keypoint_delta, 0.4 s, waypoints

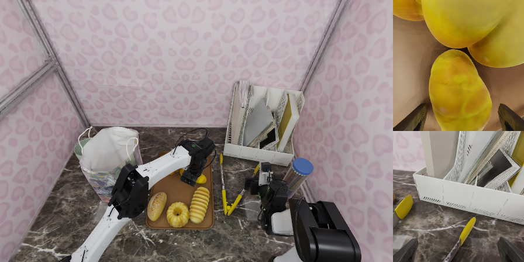R 277 713 466, -1 25 97, 100 -7 3, 93. L 6 782 498, 2 97 25, 43 -23 87, 87. Camera 810, 1 71 71, 100 -2 0

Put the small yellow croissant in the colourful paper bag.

R500500500 L501500500501499504498500496
